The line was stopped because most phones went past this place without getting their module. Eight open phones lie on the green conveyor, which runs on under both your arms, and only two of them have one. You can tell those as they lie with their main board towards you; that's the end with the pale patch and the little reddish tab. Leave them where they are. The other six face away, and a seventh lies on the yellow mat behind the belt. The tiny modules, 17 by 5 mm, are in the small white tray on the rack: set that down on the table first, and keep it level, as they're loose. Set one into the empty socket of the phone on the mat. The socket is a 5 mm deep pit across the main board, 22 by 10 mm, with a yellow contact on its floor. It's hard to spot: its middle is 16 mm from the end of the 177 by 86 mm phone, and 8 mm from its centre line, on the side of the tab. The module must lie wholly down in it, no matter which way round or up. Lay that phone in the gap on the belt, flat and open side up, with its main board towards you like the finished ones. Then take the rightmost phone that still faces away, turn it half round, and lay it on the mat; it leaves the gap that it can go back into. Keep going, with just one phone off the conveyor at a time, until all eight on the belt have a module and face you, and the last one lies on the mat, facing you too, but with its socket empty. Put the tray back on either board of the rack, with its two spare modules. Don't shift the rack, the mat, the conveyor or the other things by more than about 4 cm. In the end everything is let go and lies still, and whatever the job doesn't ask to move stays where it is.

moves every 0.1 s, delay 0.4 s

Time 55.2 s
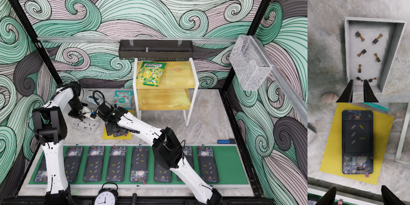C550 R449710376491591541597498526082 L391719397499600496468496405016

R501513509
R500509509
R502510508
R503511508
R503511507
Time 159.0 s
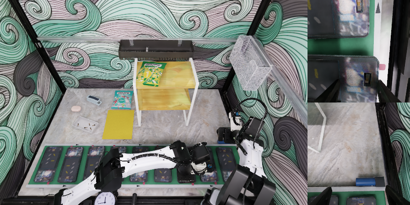C550 R588694365500572569600501499089 L535713316523597499497499400057

L500501509504497500490
L500501509504497500490
L499501508503498500490
L499502506502498501490
L498502504
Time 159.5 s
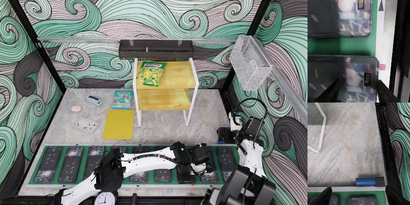C550 R588694365500572569600501499089 L536715316524597500498500400057

L498501503
L499501502
hold
hold
hold
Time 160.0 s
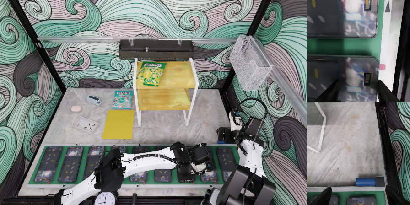C550 R588694365500572569600501499089 L536715318524597503500503400057

hold
hold
hold
hold
hold
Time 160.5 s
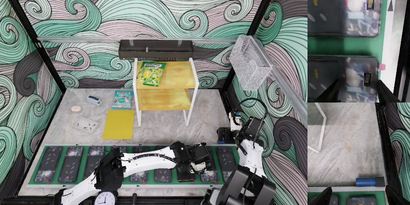C550 R588694364500572569600501499089 L536715319523597504501503400057

hold
L500503499
L500506499500501499490
L500507499
L500510499500502500490
L500508499
L501506500
